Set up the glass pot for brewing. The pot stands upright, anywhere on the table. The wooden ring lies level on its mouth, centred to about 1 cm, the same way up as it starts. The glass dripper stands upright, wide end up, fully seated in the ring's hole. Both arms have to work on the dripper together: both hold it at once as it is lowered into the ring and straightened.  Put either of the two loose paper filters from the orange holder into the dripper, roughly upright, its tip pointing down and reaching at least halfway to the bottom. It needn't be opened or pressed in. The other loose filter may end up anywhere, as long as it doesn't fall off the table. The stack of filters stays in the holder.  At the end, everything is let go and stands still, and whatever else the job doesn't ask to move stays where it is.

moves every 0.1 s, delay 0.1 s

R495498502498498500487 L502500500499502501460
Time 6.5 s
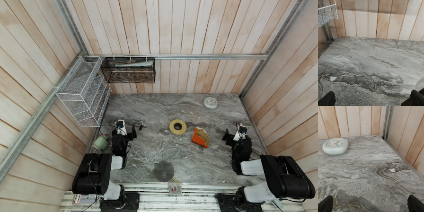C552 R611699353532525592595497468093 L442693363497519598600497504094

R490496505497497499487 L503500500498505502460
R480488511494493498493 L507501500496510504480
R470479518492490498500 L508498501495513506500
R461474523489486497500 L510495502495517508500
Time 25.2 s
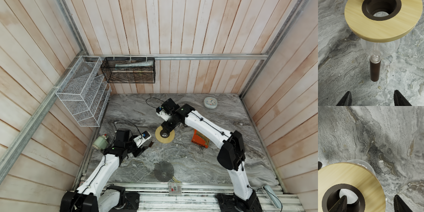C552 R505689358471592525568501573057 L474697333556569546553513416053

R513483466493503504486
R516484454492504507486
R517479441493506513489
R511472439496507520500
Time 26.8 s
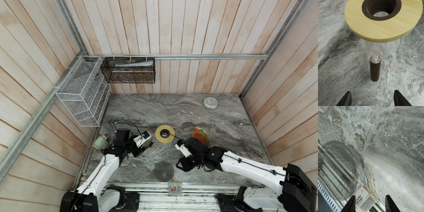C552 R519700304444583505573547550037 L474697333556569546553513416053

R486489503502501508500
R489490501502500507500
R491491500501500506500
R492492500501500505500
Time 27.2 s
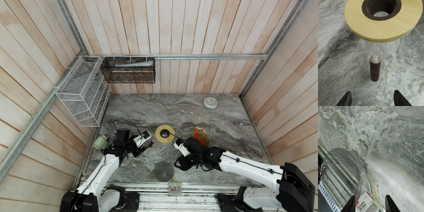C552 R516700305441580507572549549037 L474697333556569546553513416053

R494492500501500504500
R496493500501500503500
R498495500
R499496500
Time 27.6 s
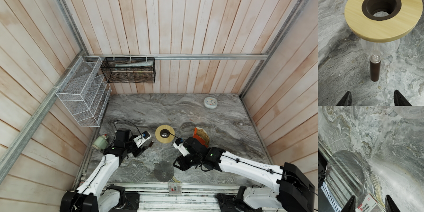C552 R515699305438579507571551549037 L474697333556569546553513416053

R500497500
R500497500
R501498500
hold
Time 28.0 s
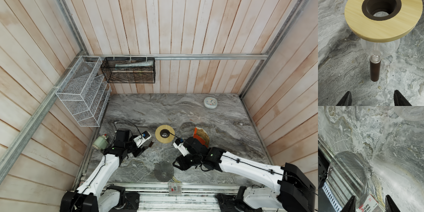C552 R515698305438578507570552549037 L474697333556569546553513416053

hold
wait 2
R494508499
R488514498
R487516499
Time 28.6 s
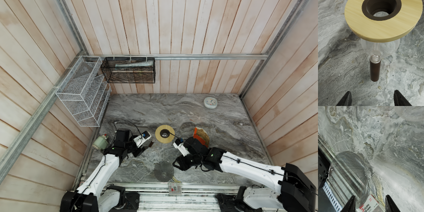C552 R514698305437577507569552550037 L474697333556569546553513416053

R488519502
R490518505
R490516505
R492514505
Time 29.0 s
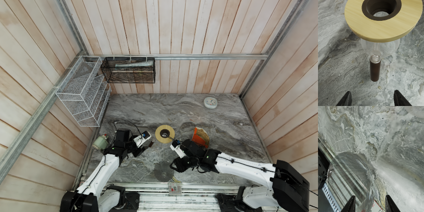C552 R510702304436577506568553550037 L474697333556569546553513416053

R493513505
R494513506
R494514505
R494515505
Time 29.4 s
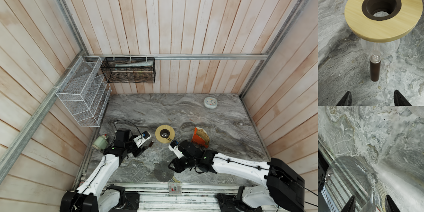C552 R508704304436577506568553550037 L474697333556569546553513416053

R494514505
R496512505
R498509504
R499508504501502498494
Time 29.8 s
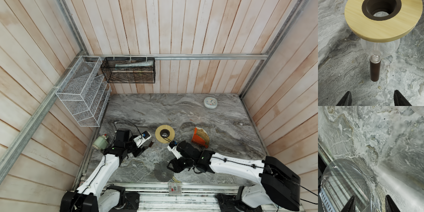C552 R507706304436577506568553550037 L474697333556569546553513416053

R500508504500502498494
R500508503500502498488
R500508503500501498488
R501507503500501498488
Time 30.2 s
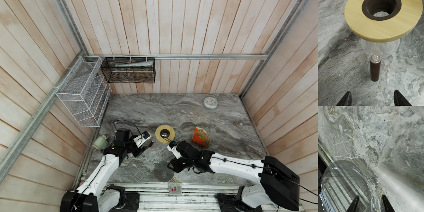C552 R506706305436577506569553550025 L474697333556569546553513416053

R501505502500501498488
R500502502501501499490
R500500502501500500493
R500500501500500500495
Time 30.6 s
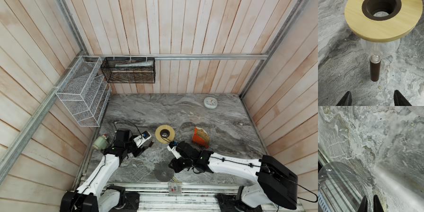C552 R507708305438578507570552549007 L474697333556569546553513416053

R500500500500500500495
R500500500500500500495
hold
R500500500500500500504
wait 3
R501493501 L500496501498498499493
R502485502500502500500 L499491501496496498493
R504468505500504500500 L499481502493491496486
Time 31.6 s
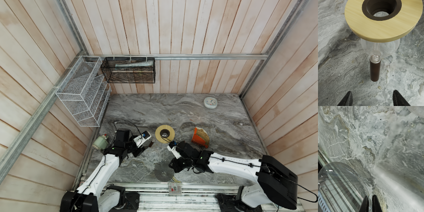C552 R507708305438578507570552549006 L474697333556569546554512417049

R506450507500507500500 L498471504491488494489
R506429511501509502500 L497463505489484492494
R504415513501510504500 L497460502486482491500
R506416518501511504500 L496460500484481490500
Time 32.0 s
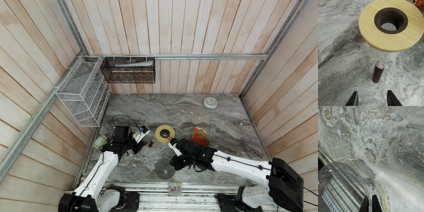C552 R508697307440579510574550546006 L474689336555569547563503423037

R511425520499512502500 L496460498483480490500
R514442529498513500500 L496463497481479490500
R513452535498512499500 L496466496480479490500
R509467547498511500500 L498469497479479490500
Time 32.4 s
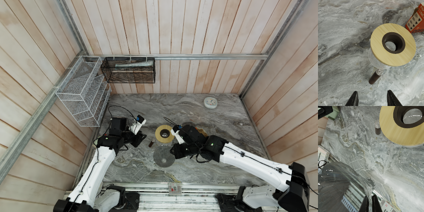C552 R509675316439577519577552538006 L473675338552570549576487436037

R505480556498511499500 L500471497479479490500
R502489561498510500500 L503474498480479490500
R499488561499508501500 L506477499480479490500
R497485553501505503500 L511481500481480490500
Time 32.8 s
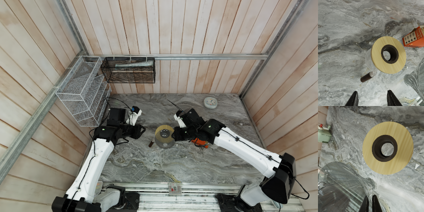C552 R511673336445580526583550524006 L473665341550573547585470457037

R496483545501503504500 L515484503481480490500
R496490529501501504500 L518488505482480491500
R496497518501500504500 L519492506483481491500
R496502507501498504500 L516495505487484493500
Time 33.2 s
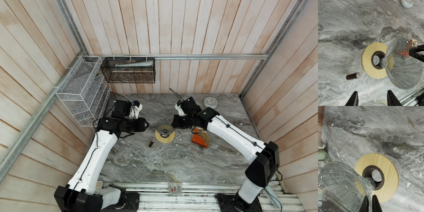C552 R512674351448580530585549517006 L479660343549576543587456478037

R495504504502498505500 L512497504490486495500
R495501502502498505500 L506496501494491497500
R495496502502498505500 L502495500497494499500
R496491502502498504500 L500495499499497500500
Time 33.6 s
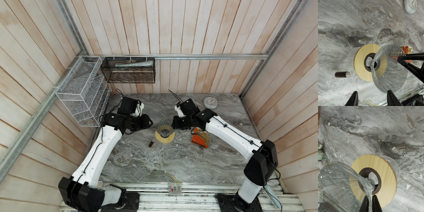C552 R512678352448580529585550517006 L483660345548578541587451493037

R496490502502498504500 L500495499
R496490502503498504500 L501495499
R496490502502498504500 L501495498
R496490502502498504500 L501496499
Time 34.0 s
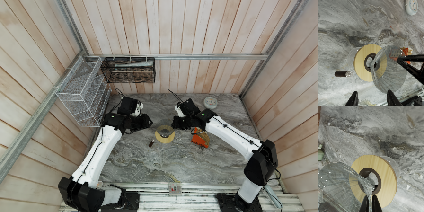C552 R512678352447580529585550517006 L482660345547578541587450495037

R497492500502498503500 L501498499
R498493500502499502500
R499494500
R500495500
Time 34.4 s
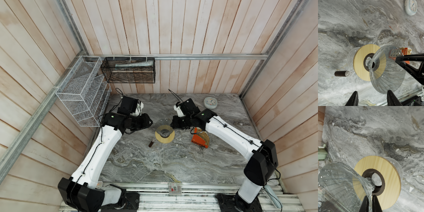C552 R511677352445578529583552519006 L483659344547578541587451495037

R501495500
R501495500
R501496500
R501495499
R501496500
R501496500
R501496500
R501496499
R501497499
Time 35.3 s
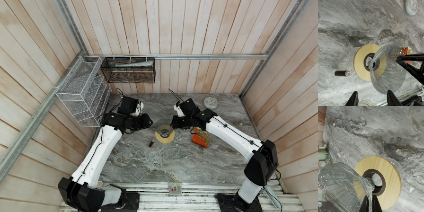C552 R511676352445578529583552520006 L483659344547578541587451495037

hold
hold
R500502500
R500502500
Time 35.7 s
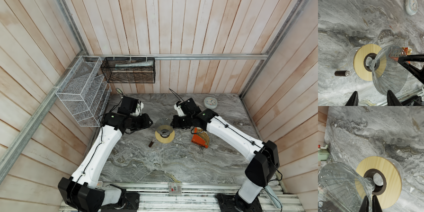C552 R511675352444577530583552520006 L483659344547578541587451495037

R500502500
R501502501
R500502501
R500502501
R500502500
R501501503500500498506 L506508504
R502501506500500496500 L511517509500501499500
R502501506500500496500 L515525512
R501502505500500497500 L514530513
R501509504499500496500 L511526511
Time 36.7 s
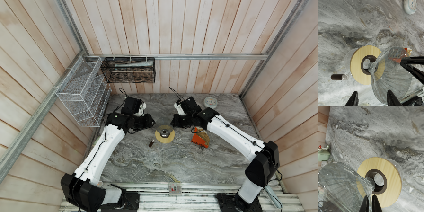C552 R511672353444577531583552521006 L486663346548578540587450494037

R502512502498500496500 L509520511
R501511503498500497500 L506516510
R500510503498500497500 L505515508
R500509503 L503514506
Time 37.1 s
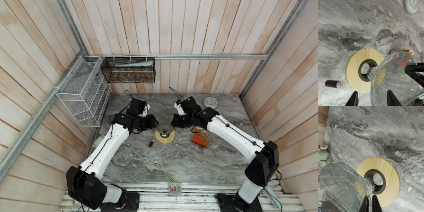C552 R511673353445578531584550521006 L490668349549578540586450493037

R500505502 L502514504
L502514504
L503516503
L503517503
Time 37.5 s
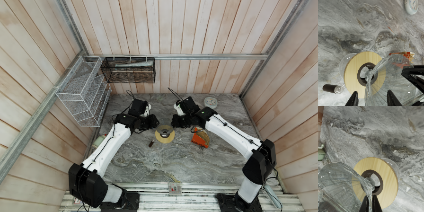C552 R511675353447580529585549520006 L491669350549577541586449493037

L502515502
L500512501
L499509500
L499509499499499500495
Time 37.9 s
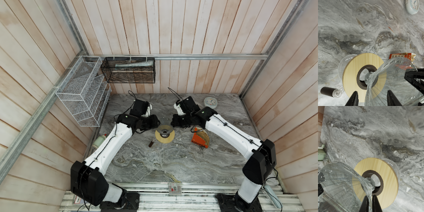C552 R511675353447579530585549520006 L492671351549577541586449493037

L499509499499499500495
L499510499498499500491
L498507499499500500491
L499503500500500500491
